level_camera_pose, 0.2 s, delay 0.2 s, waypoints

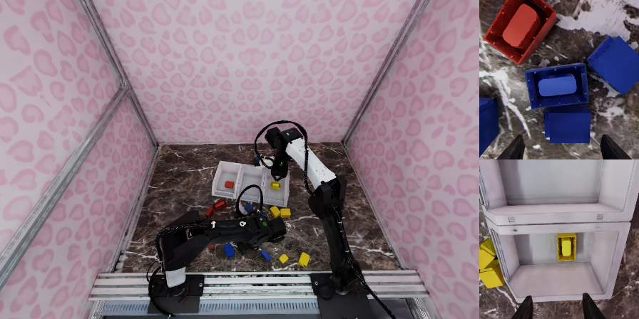R 163 752 529, -2 100 2, 18 -2 98, 43. L 24 852 267, -14 97 22, 85 1 53, 66. Camera 889, -1 77 64, 100 1 0
R541688382498600502518498598043 L506713317486597522585501553066

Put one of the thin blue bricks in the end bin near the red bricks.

R541688381499600501518499598045 L506719318487597522586500552067
